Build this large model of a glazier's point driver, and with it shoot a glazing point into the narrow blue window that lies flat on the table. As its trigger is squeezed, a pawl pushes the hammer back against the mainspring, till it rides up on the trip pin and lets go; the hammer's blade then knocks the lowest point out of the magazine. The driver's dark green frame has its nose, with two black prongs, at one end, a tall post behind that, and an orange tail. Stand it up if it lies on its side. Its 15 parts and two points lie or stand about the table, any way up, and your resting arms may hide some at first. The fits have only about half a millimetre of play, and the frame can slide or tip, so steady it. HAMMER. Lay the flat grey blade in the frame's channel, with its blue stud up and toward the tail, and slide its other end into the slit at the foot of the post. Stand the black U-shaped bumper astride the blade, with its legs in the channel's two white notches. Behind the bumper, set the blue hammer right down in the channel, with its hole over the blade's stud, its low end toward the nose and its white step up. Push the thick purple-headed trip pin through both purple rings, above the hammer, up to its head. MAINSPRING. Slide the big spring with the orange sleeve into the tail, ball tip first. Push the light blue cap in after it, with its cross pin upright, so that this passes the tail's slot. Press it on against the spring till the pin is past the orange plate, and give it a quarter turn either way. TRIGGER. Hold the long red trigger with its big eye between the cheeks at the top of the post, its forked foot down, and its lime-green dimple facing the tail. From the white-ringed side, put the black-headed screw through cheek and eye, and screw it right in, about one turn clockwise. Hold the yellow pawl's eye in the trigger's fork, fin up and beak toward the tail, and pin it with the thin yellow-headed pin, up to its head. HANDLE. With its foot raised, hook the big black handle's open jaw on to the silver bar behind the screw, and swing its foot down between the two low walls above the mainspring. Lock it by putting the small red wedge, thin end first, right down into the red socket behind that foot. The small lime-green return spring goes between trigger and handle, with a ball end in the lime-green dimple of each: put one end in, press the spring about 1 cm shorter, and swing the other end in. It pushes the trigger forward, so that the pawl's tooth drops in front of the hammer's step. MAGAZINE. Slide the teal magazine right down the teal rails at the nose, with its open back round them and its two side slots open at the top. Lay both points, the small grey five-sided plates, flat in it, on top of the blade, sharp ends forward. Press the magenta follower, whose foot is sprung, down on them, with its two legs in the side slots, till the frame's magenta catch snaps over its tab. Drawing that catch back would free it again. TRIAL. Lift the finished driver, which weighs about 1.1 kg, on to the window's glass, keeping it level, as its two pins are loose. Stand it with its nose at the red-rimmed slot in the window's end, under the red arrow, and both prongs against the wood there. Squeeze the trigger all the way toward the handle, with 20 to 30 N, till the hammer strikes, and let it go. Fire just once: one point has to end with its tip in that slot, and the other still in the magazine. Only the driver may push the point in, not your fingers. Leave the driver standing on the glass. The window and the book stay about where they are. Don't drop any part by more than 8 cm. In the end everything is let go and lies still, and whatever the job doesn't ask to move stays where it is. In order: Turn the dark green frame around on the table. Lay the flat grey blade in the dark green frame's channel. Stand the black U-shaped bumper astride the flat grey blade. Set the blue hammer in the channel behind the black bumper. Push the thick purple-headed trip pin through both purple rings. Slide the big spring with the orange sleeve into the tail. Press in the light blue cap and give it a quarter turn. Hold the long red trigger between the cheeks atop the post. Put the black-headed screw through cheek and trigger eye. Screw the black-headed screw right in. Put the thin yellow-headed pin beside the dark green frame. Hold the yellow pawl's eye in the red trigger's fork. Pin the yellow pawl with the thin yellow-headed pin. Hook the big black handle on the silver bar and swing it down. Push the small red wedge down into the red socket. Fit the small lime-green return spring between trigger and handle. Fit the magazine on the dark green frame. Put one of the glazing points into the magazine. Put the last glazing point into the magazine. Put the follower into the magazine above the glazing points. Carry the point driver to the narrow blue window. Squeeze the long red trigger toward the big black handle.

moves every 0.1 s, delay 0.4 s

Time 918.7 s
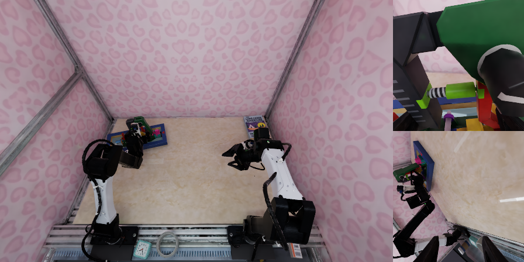C550 R535670349431568524553570452053 L409695415474509596596512525092

L495487480503495499500
L492487480503494499500
L492487481502494499500
L492487483502494500500
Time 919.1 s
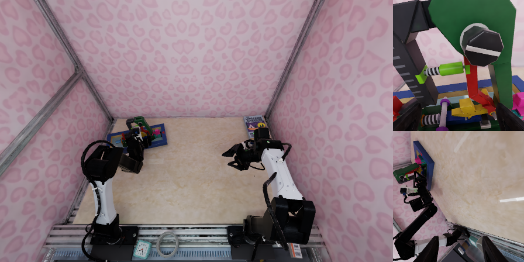C550 R535670349431568524553570452053 L413697410478512597597513520092

L491487482502493500500
L491488482502493500500
L490490483502493500500
L488490486502493500500
